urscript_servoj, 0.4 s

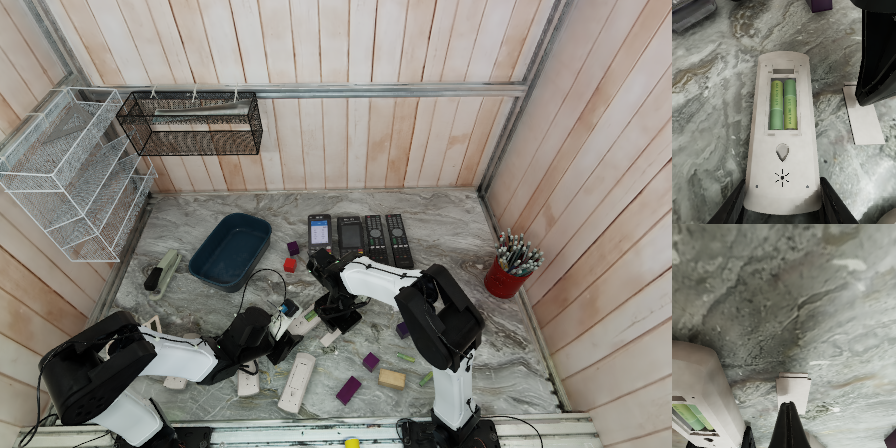R joints 40 109 72 -51 -11 87, 244 -59 25, -11 17 -98, -74 -68 -4, 0. L joints -47 92 23 30 1 0, 243 42 16, 51 -58 -64, -75 -66 0, 48. Camera -138 -68 891, 64 -1 -77, -2 -100 -1
servoj([0.6938, 1.9010, 1.2510, -0.8843, -0.1912, 1.5220]) # right
rq_move(255) # right
servoj([-0.8120, 1.6040, 0.3984, 0.5172, 0.0132, 0.0063]) # left
rq_move(122) # left

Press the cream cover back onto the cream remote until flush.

servoj([0.6970, 1.9085, 1.2552, -0.8899, -0.1859, 1.5255]) # right
rq_move(156) # right
rq_move(142) # left
